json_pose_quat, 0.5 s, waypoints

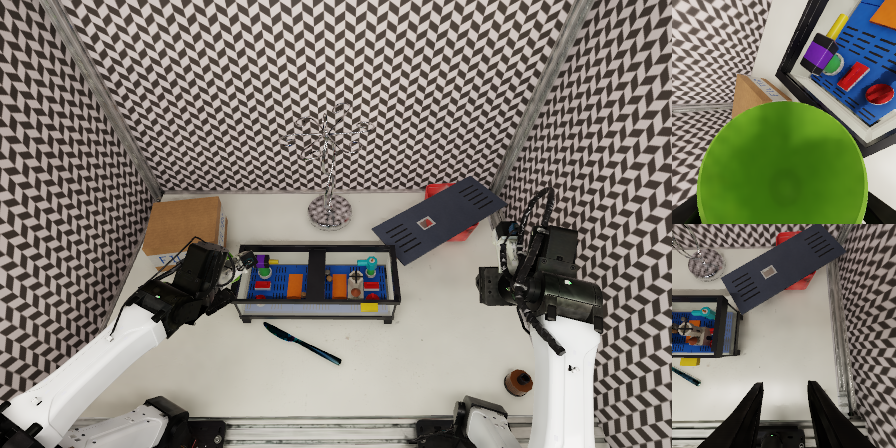R 235 -344 269, 58 0 -82, 0 -100 0, 46. L 300 249 194, 70 19 -69, -56 -46 -69, 79. Camera -119 -37 889, 63 0 -78, 0 -100 -1
{"right": {"position": [0.235, -0.344, 0.269], "rotation": [0.000, -0.953, -0.001, -0.303], "gripper": 0.046}, "left": {"position": [0.300, 0.249, 0.194], "rotation": [0.274, -0.804, 0.444, -0.285], "gripper": 0.079}}

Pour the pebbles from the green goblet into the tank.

{"right": {"position": [0.234, -0.344, 0.268], "rotation": [0.000, -0.953, -0.001, -0.302]}, "left": {"position": [0.298, 0.358, 0.194], "rotation": [0.289, -0.855, 0.067, -0.425], "gripper": 0.073}}
